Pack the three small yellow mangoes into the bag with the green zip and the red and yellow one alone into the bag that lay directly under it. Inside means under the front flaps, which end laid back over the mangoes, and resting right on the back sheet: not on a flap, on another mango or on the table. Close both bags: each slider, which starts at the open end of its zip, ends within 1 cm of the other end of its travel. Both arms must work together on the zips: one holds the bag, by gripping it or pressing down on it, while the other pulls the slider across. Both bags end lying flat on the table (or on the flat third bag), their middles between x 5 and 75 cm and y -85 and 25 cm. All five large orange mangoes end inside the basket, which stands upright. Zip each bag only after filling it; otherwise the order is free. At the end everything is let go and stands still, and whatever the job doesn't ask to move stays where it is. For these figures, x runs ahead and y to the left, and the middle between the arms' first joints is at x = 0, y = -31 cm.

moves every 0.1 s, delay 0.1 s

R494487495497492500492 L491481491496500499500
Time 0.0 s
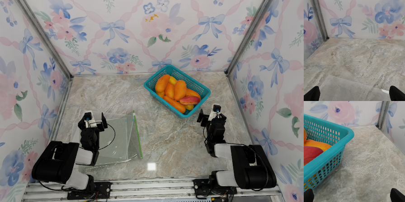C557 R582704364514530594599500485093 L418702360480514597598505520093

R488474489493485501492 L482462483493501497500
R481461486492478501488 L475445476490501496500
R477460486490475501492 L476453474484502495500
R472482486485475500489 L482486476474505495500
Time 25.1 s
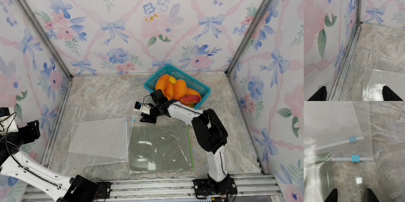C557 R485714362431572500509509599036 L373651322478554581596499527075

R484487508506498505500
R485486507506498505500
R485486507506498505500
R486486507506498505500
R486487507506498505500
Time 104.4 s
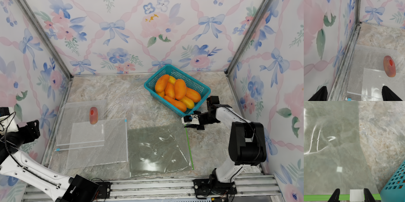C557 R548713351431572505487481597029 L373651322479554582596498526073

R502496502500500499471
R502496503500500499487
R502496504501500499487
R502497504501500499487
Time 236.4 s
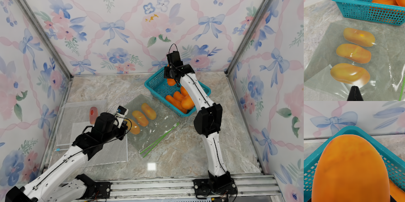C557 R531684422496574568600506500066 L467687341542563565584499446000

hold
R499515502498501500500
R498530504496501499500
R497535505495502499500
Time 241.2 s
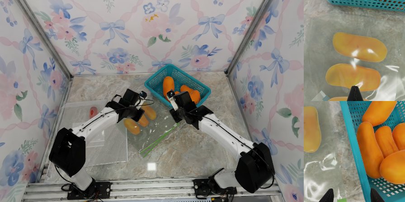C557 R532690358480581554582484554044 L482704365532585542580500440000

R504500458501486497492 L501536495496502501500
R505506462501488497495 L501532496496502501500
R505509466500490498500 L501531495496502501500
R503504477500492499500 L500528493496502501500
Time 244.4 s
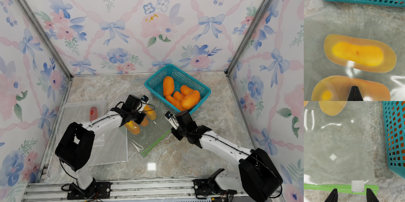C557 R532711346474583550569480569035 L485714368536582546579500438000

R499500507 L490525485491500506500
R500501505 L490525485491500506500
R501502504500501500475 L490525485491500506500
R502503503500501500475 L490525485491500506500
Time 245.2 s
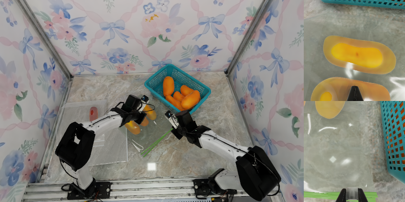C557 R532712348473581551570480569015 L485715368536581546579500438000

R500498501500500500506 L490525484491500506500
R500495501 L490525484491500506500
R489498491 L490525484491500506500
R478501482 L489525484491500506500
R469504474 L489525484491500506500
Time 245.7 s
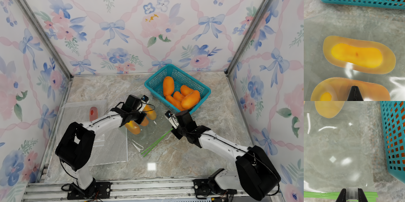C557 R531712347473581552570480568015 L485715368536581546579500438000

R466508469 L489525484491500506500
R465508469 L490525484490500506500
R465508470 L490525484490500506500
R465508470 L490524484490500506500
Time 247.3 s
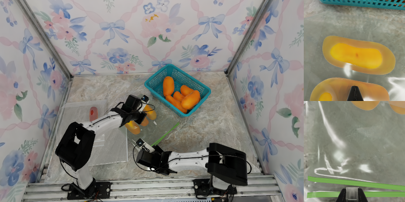C557 R496723315474581553570479568015 L485715369537581546578500438000

R486498489 L489525484490499507500
R487498490 L489525484490499507500
R488498491 L488525484490499507500
R488498491 L488525484490499507500
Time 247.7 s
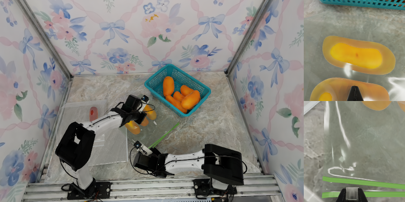C557 R493724313474581552570479568015 L485715369537581546578500438000

R489497491 L489525484490499507500
R491497493 L489525484490499507500
R493496495 L488525484490499507500
R494496495 L488525484490499507500
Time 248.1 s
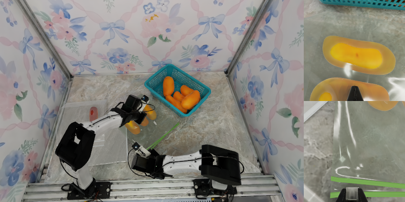C557 R492724312474581552571479568015 L485714369537581546578500438000

R494496495 L489525484490499507500
R494496495 L489525484490499507500
R494496495 L488525484490499507500
R495497495 L488525484490499507500
R496497496 L488525484490499507500
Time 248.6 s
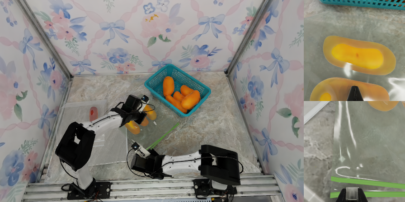C557 R491724311474581553571479567015 L485715369537581546578500438000

R497498496 L488525484490499507500
R498499497 L488525484491499507500
R498499497 L488525484491499507500
R499500498 L488525484491499507500
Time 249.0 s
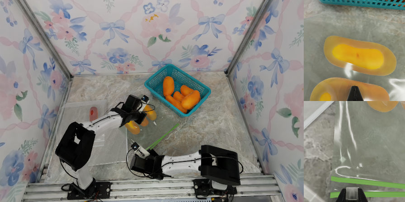C557 R491723311474581553571479567015 L485715368537581546578500438000

R499500498 L488525484491499507500
L488525485491499507500
L488525485491499507500
R500500499500498499520 L488524485491499507500
R500500499500498499520 L488525485491499507500
R501500500500500500513 L488525485491499507500
R503499506500503501500 L488525484491499507500
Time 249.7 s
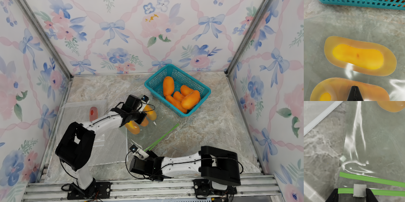C557 R490724309472581551568479571033 L485715368537581546578500438000

R504499506500504501500 L488525484491499507500
R503499506500504501500 L488525484491499507500
R503493505500503501500 L488525485491499507500
R503486504 L488525485491499507500
R503480504 L488515484491499507500
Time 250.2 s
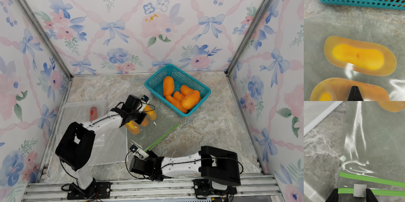C557 R490724309473582551568479571034 L485715368537581546578500438000

R503475504 L487506483491499507500
R515470507 L487501483492499506500
R527468508 L487496484493499505500
R533470509501502498500 L488494485495499504500
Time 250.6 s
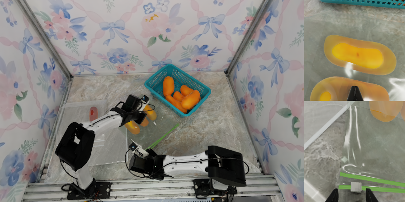C557 R490716309470581550569481570034 L485714368537582545578499438000

R539474508501501497500 L490489487496499503500
R544481507500500495500 L492485490498499502500
R545484506499500494500 L493482492500499501500
R545483507499499497510 L495477495
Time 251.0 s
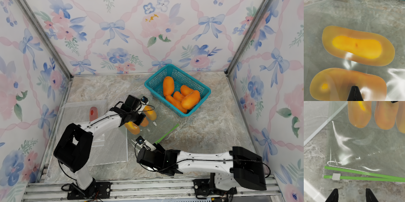C557 R498705313468580551571484569034 L483714365535584541578499438000

R545483507498497499510 L496471498504499499500
R540489505497497499506 L498470501505499498500
R537489504497496500509 L496456500506499497500
R535491503497494500509 L495445498506499497500
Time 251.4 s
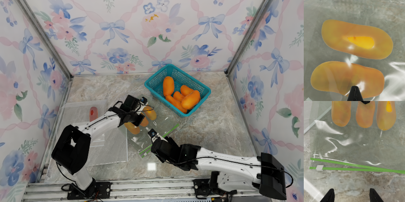C557 R509696316464579550571488569045 L482713363534586540578498438000

R537492504496495500505 L494436497506499497500
R542486505496494502509 L493424495507499497500
R545483505495493504509 L489421491506499497500
R533491500496493502505 L480434482507498496512
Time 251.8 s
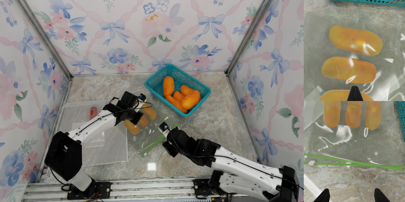C557 R521689321459577548571494570057 L481700360534584541578499437000

R515500493496492499500 L472448476507496495512
R499508489496491497500 L471464476507496496509
R499509493497494497500 L468476476507495496515
R500505497499497498500 L468482476507495495514
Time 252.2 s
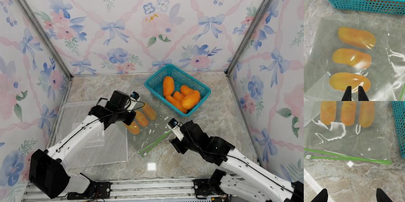C557 R527687321456577545569498572059 L474687353536581546579499439014

R501504498 L468483477508495494508
R502504499 L478478487509496494500
R502504499 L484477491510497494515
R502503500 L487480493509497494515
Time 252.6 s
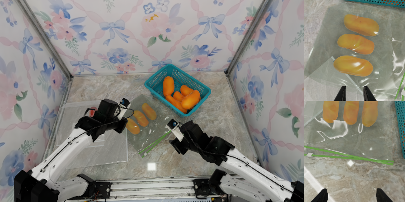C557 R527687321455578544567497574059 L465686345536579550582499442028

R502503500 L485483492508497495508
R501502500 L487480494509497495500
L490480496508498495500
L492482497508498496500
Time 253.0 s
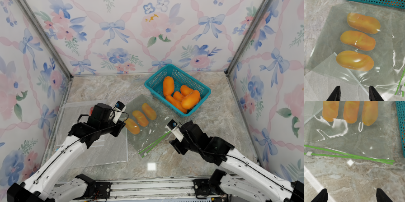C557 R527688321456578543567497574059 L461686341537577553583498444039

L492483498507498496500
L492484497507498496500
L492483498507498496500
L493483498507499497500
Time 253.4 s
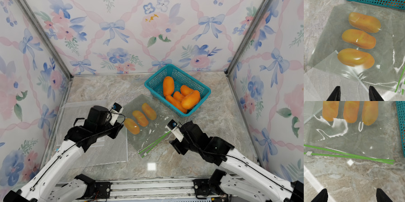C557 R527688321456579543567497574059 L458685339538575555584498446039

L495484500507499497500
L497485501506499498500
L497486501506499498500
L498485502506499498500
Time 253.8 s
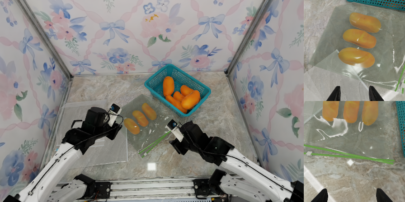C557 R527688321456579543567497574059 L457685338538574555584498446039

L498485502506499498500
L498485502506499498500
L498487503505499498500
L499490503504499499500
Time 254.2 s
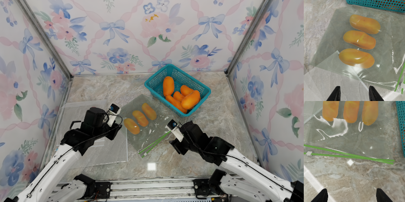C557 R527688321456579543567497574059 L457683338539572557584498446039

L500494504
L501495503
L500496502
L500497502
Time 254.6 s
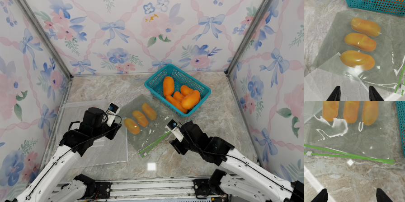C557 R527688321456579543567497574059 L457682338539571559584499446039

L500497501
L500497501
L500497501
L501497501
L501498501
L501498500
hold
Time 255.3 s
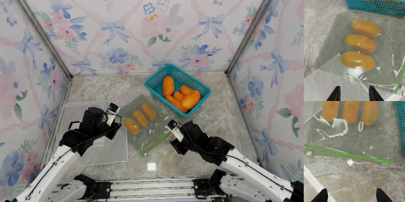C557 R527688321456579543567497574059 L457681338539571559584499446039

hold
hold
hold
hold
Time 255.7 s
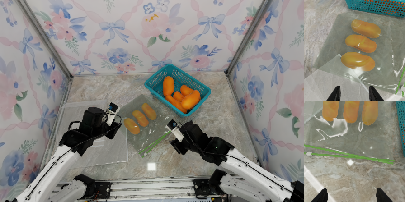C557 R527688321456579543567497574059 L457681339539570559584499446039

hold
hold
hold
hold
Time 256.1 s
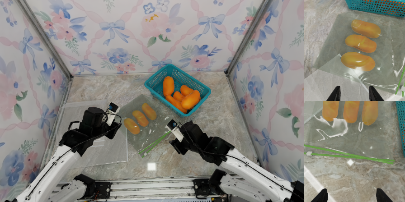C557 R527688321456579543567497574059 L457681339539570560584499446039

hold
hold
hold
hold
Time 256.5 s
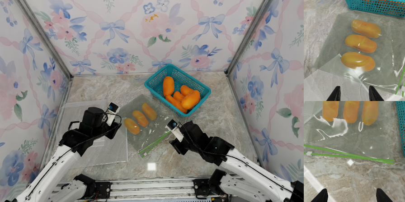C557 R527688321456579543567497574059 L457681339539570560584499446039

done
